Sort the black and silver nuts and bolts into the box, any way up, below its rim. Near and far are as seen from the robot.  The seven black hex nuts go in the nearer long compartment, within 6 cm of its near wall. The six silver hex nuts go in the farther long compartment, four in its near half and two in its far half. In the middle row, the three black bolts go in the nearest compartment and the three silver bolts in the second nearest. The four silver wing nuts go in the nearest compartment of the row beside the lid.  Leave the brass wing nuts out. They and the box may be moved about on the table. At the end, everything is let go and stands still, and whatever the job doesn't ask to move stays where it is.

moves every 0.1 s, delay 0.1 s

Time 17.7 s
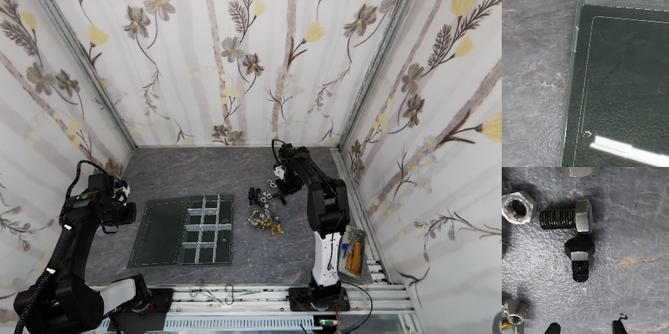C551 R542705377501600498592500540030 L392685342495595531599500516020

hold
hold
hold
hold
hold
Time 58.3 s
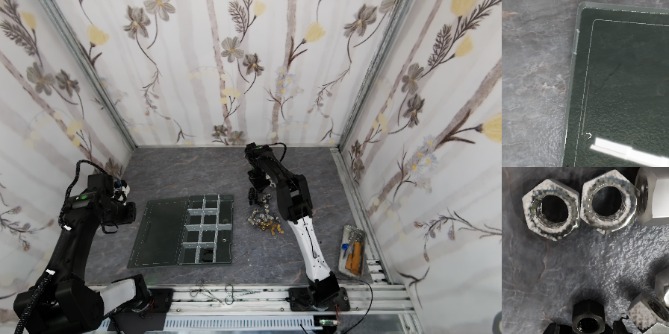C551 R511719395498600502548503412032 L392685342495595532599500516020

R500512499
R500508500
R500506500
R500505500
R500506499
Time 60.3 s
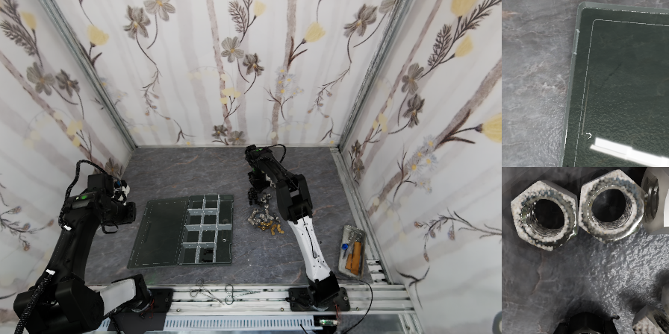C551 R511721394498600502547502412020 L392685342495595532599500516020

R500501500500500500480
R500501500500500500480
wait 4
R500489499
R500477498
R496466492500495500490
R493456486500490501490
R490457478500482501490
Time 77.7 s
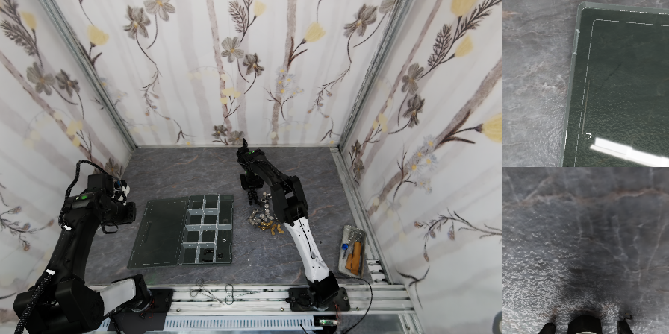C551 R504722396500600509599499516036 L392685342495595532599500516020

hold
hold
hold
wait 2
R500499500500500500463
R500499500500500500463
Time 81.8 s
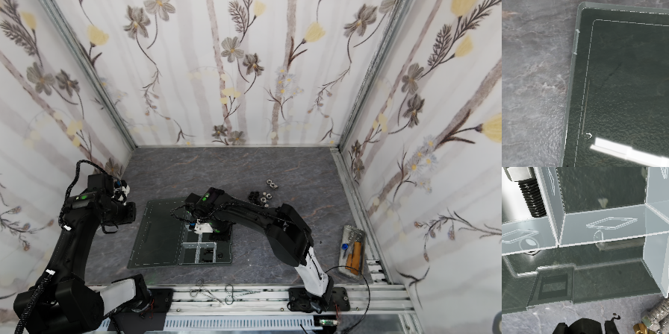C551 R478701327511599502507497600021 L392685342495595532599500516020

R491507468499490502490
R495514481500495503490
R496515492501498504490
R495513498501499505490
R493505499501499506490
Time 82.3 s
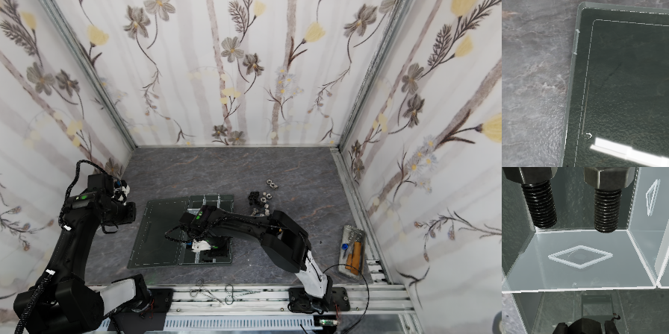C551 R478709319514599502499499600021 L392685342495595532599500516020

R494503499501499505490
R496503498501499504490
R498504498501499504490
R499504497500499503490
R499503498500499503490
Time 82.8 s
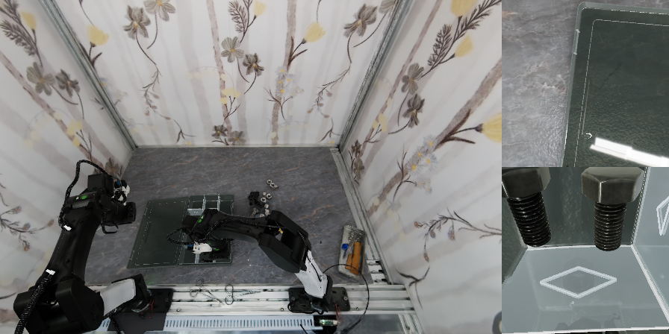C551 R478714319513599502499498600021 L392685342495595532599500516020

R498501498500499504490
R499503498500499503490
R499501498500499503490
R497497498500499503490
R497495498500499503490
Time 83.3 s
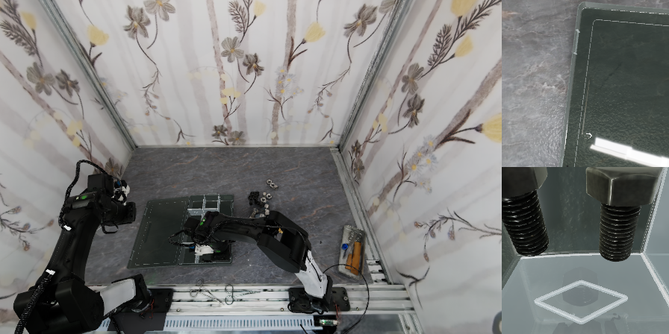C551 R478717319512599503498498600021 L392685342495595532599500516020

R498494498
R498494498
R499494498
R499495498
R499494498
R498494498
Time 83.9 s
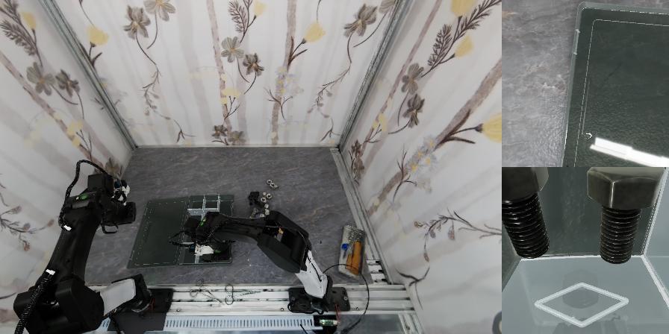C551 R478716319511599503498498600021 L392685342495595532599500516020

R498496499
hold
hold
hold
R500501499500500500514
R500501500500500500505
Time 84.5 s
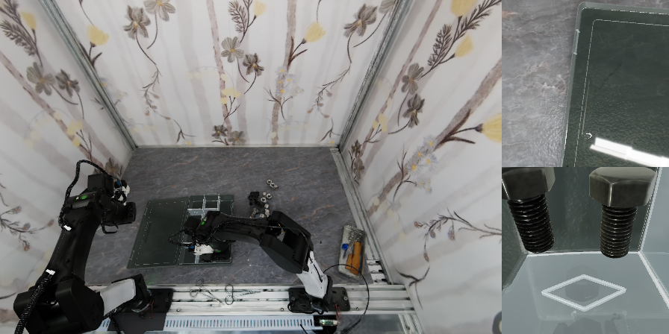C551 R478715319510599503498498600022 L392685342495595532599500516020

hold
hold
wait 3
R497489500
R495477499
R494463500
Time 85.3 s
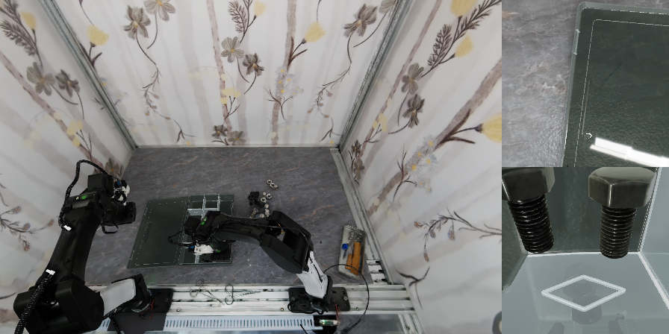C551 R477714319510599502498498600026 L392685342495595532599500516020

R495455500
R505459505500502499500
R514464510500503498500
R521473520500504498500
R525479531500506499500
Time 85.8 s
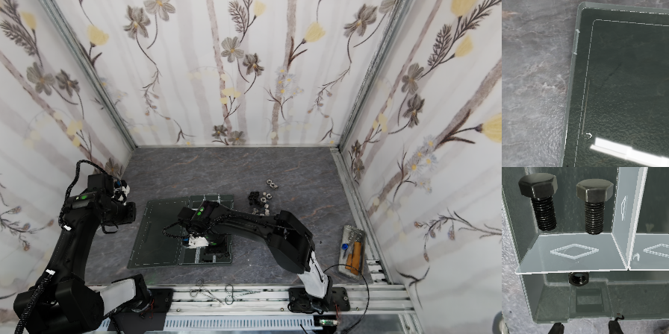C551 R476700322508600503499497600026 L392685342495595532599500516020

R526485538501507500500
R524487539502507501500
R522489538502507503500
R521490537503507503500
R521492538503507504500
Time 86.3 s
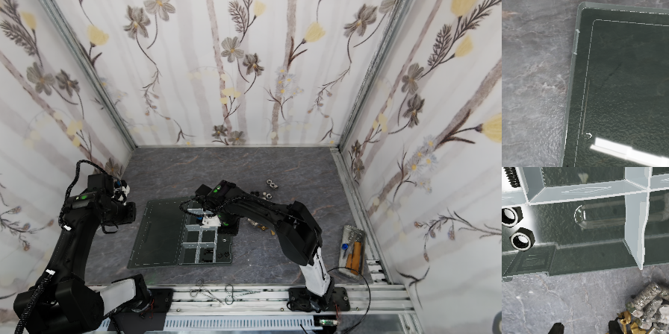C551 R487697337507600502512497599026 L392685342495595532599500516020

R519494539503508504500
R519497539503508504500
R518498540503509504500
R517498540503509505500
R516499541503509505500
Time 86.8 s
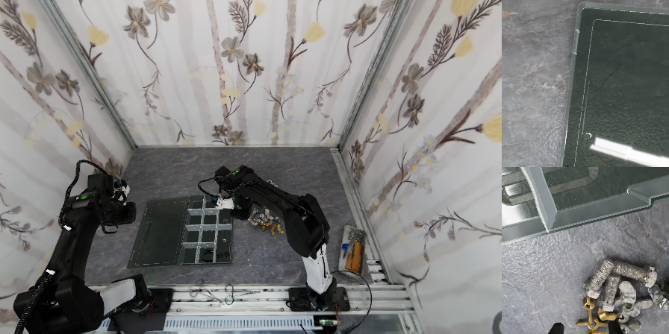C551 R497697352504600504525495597026 L392685342495595532599500516020

R515501542502509505500
R515504543502509505500
R515509543501510505500
R516512542500510504500
R515512542500510504500
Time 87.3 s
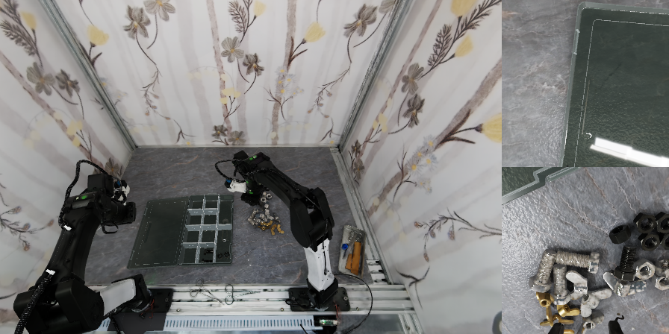C551 R507696367499600506540495592026 L392685342495595532599500516020

R515511543500510504500
R516511542500509505500
R517512542500509505500
R517513541500509504500
R517514541499509504500
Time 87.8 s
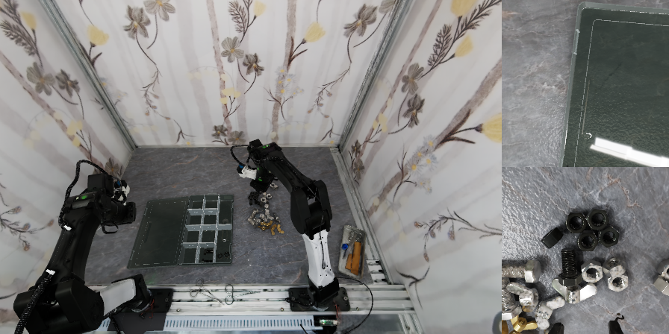C551 R515698383495600508553496585026 L392685342495595532599500516020

R517515540499508504500
R517516536498508503500
R512515523497505502500
R510515519497504502500
R508515516497503502500
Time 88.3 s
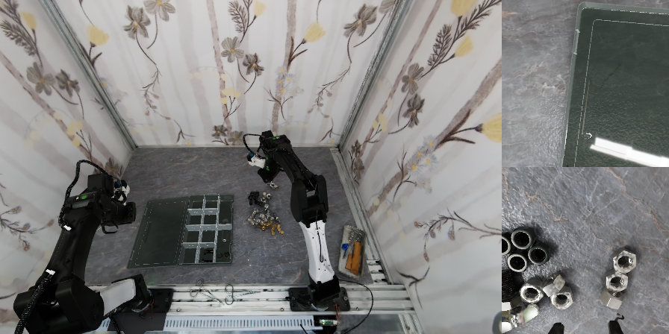C551 R521701396492599511561496579026 L392685342495595532599500516020

R508515518497503502500
R508515515497503501500
R508517511497503501500
R506517508497502501500
R504517508497502501500
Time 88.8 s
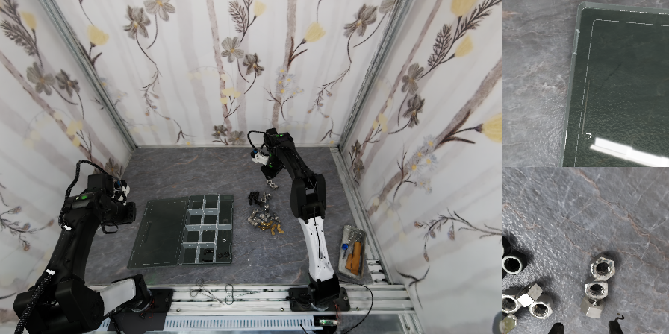C551 R525703401490599510564498577026 L392685342495595532599500516020

R504517509497502501500
R504517509497502501500
R505517508497502501500
R505516508498502501500
R504515506
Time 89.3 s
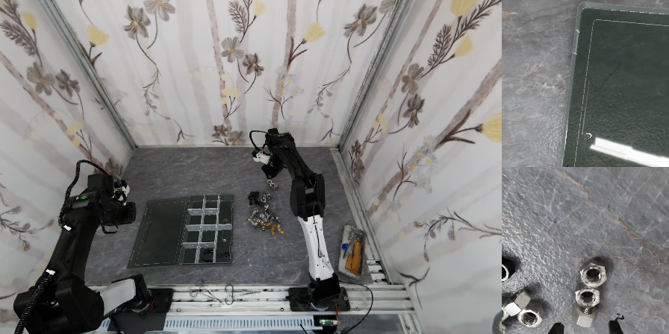C551 R526705404490599510565499576026 L392685342495595532599500516020

R502513505
R501513504
R500512504
R500513504
R500513504
R501511504
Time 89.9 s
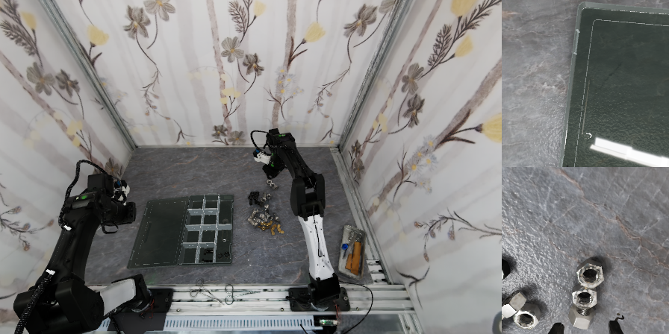C551 R526707404489599509566500575026 L392685342495595532599500516020

R501506504
R501500503
R500497502
R499497500
R499498500
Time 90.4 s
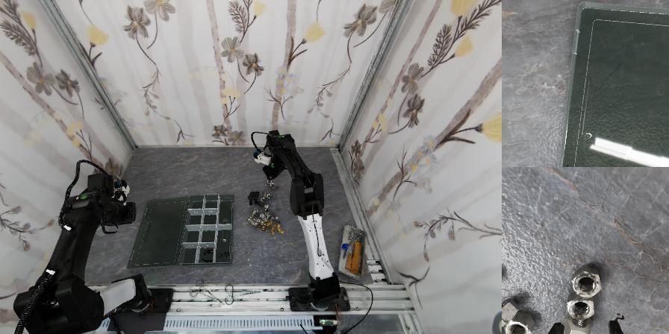C551 R527709405489599508566501575026 L392685342495595532599500516020

R499498499
R499498499
R499498499
R499498499
R499498499
hold
R500498500
hold
R499507501501499501514
R497515502503498502514
R498514502502498502507
R497510504503498502500
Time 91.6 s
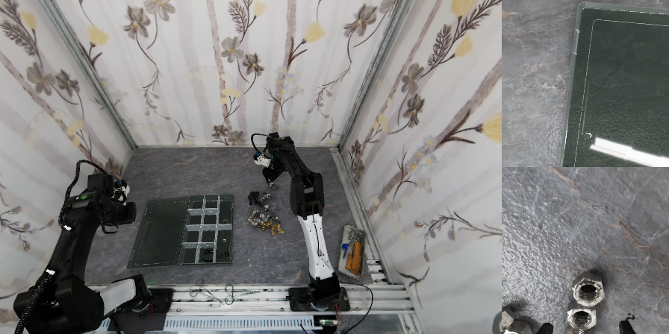C551 R527715403489599505566503575039 L392685342495595532599500516020

R495503510506498503500
R496507507505499502500
R497505504503499501500
R498501504503499501500
R498500505503499501500
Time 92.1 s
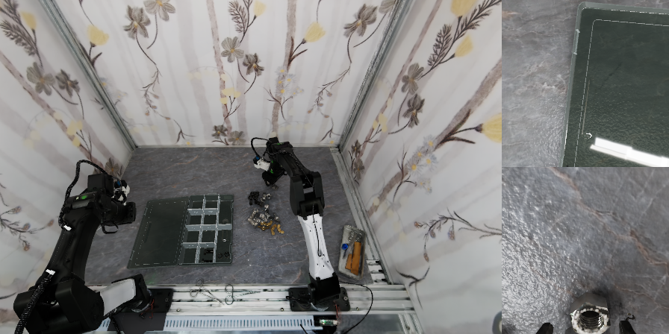C551 R526719405487599509565502576039 L392685342495595532599500516020

R498503504
R498506502
R498509501
R499511500
R500510498
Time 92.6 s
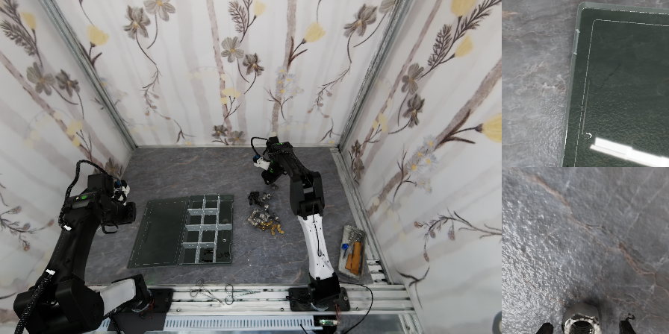C551 R525719407487598512565500576039 L392685342495595532599500516020

R500509498
R500508497
R500507498
R500507498
R500506498
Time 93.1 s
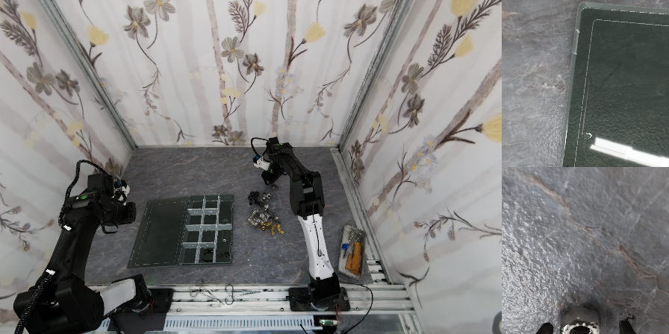C551 R525720407486598512565500576039 L392685342495595532599500516020

R500505498
R501505499
R501504499
R500504499
R500504499
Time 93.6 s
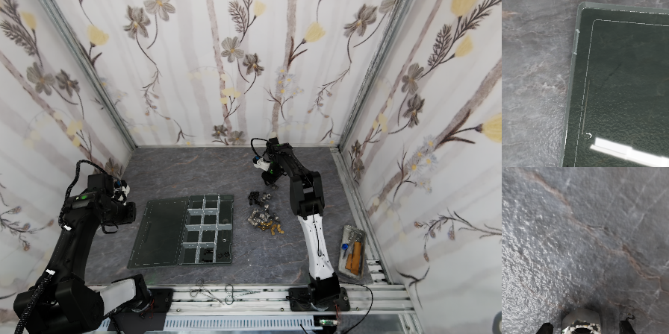C551 R525721407486598511565500576039 L392685342495595532599500516020

R500504499
R500503499
R500503499
hold
hold
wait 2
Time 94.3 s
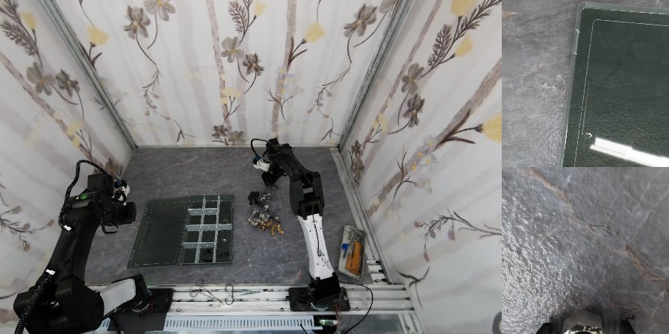C551 R525722407487599511565501576039 L392685342495595532599500516020

hold
R500500500500500500460
R500499500500500500460
R500499500500500500476
R500499500500500500476
R500499500500500500476
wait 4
R500488500
R500476499
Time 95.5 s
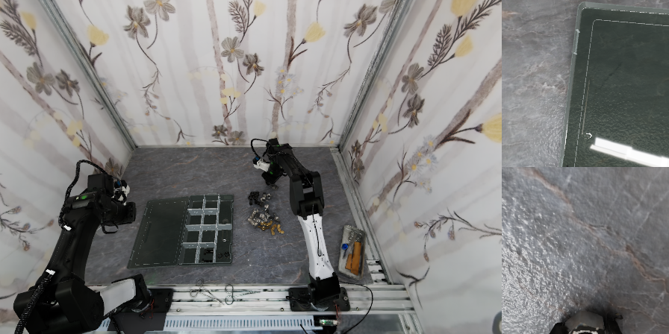C551 R525722406487599510565501576024 L392685342495595532599500516020

R494464495501499500490
R489457491501497500490
R482458482500494500490
R475454477502491501490
R472454473503488502490
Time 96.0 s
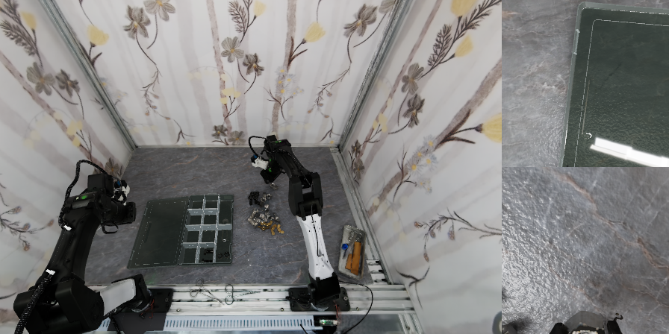C551 R522715403487599507563503578024 L392685342495595532599500516020

R470452471504487502490
R470456470504486503490
R471462469504486503490
R471469468503485503490
R470471469504484503490
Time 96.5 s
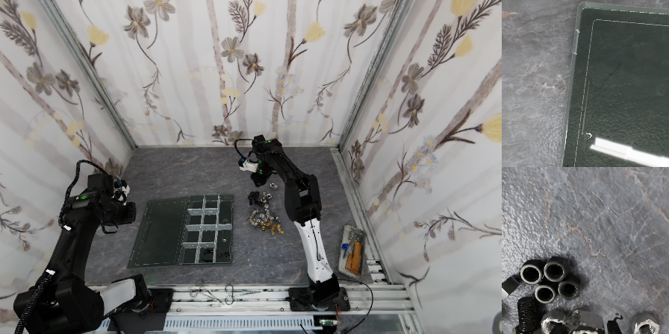C551 R509706391485599504547504588024 L392685342495595532599500516020

R469472469504484504490
R468472469505484504490
R468472471505484505490
R468473472506484505490
R468475472506484506490
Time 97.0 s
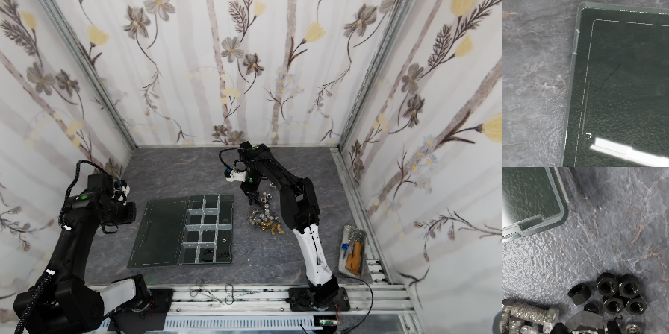C551 R497703378483599499527505596024 L392685342495595532599500516020

R468477471506484506490
R467479471506485506490
R467480472506485506490
R467482472506487506490
R467483472505488507490
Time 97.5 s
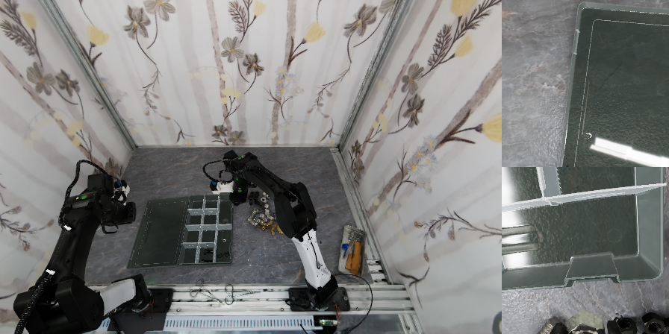C551 R484703366481598497507505600024 L392685342495595532599500516020

R468487472505489507490
R468489473505491507490
R476498481505494506490
R483504490505497506490
R490508499505500506490
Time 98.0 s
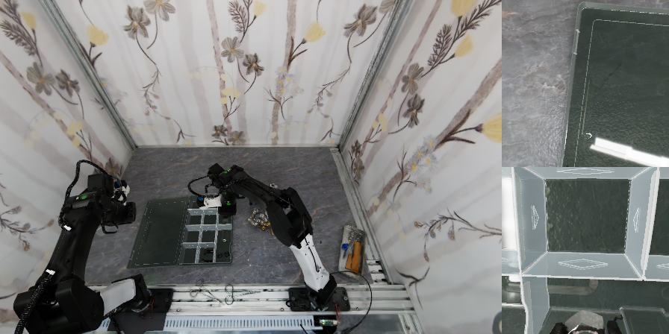C551 R474709354480598494493505600024 L392685342495595532599500516020

R492507505505501506490
R492503507506502506490
R492496508505502506490
R493497506504502505490
R494497506504502504490
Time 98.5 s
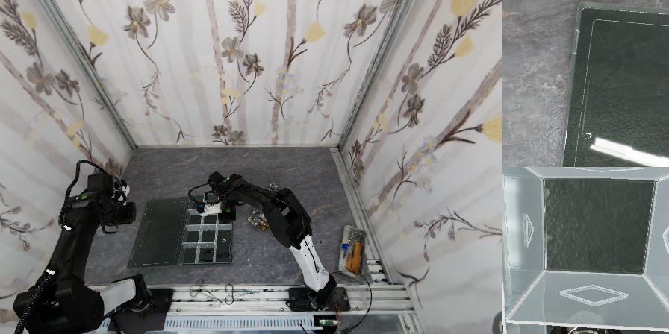C551 R473715354478597496493503600024 L392685342495595532599500516020

R495500503503501504490
R496501503502502503490
R496501503502502503490
R495501503502502503490
R496504502
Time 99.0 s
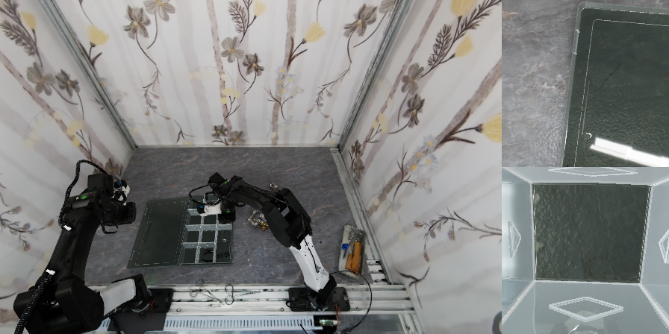C551 R473717355476597498494501600024 L392685342495595532599500516020

R497503502
R497501502
R497500502
R498500501
hold
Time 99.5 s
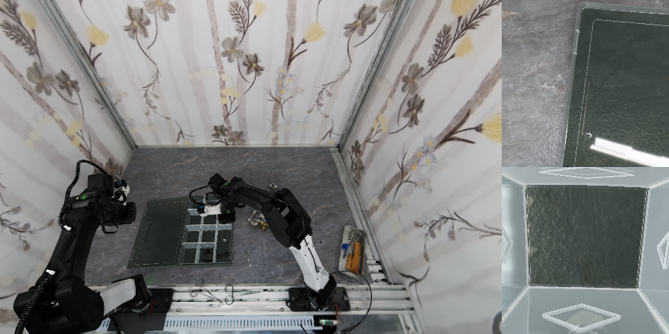C551 R472718356475597499494500600024 L392685342495595532599500516020

hold
hold
hold
hold
R500498500500499500514
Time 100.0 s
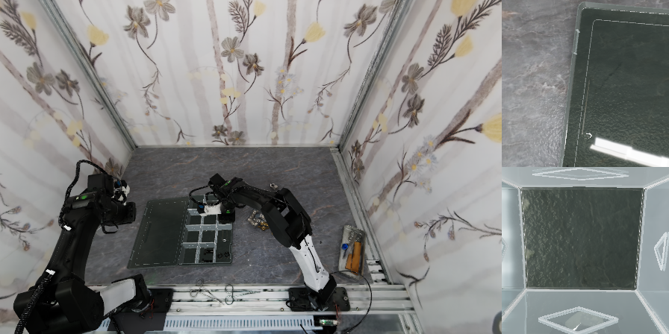C551 R472719356475597499496500600024 L392685342495595532599500516020

R500498500500499500505
hold
hold
hold
hold
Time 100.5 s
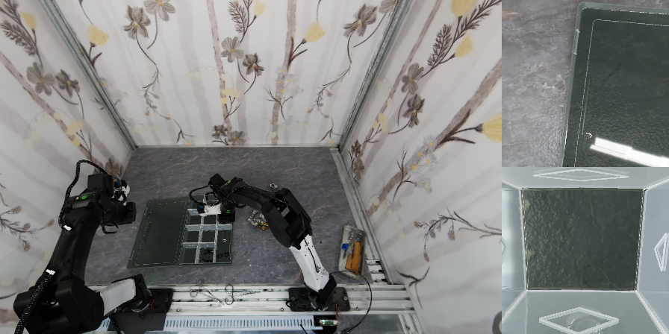C551 R472719356475597499496500600029 L392685342495595532599500516020

hold
R501487500
R503475501
R502461502
R502451502
R504447501
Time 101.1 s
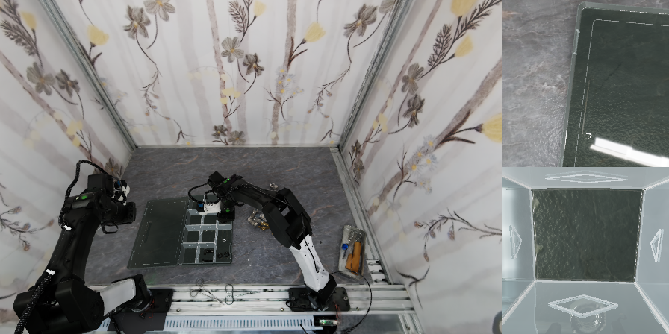C551 R472713356476597497495501600029 L392685342495595532599500516020

R508447501
R519455507501502499500
R530463513500505498500
R539473518499507496500
R544479520499508495500
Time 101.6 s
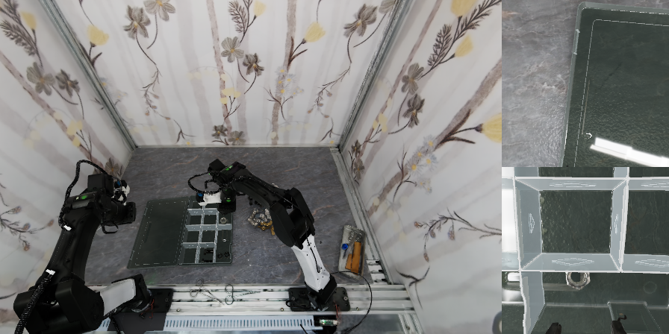C551 R476701359477597497497502600029 L392685342495595532599500516020

R543483521500508495500
R542486521501509494500
R542489522501509493500
R542491523502509492500
R542496524501510492500
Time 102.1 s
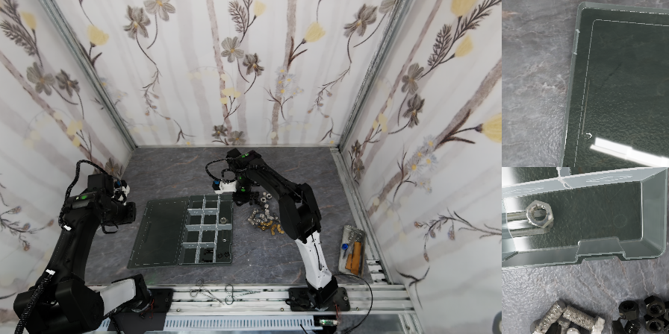C551 R493698368482598497512505599029 L392685342495595532599500516020

R543502524501510491500
R543507523500510490500
R543511523499510489500
R542513523499510489500
R541513522499510490500
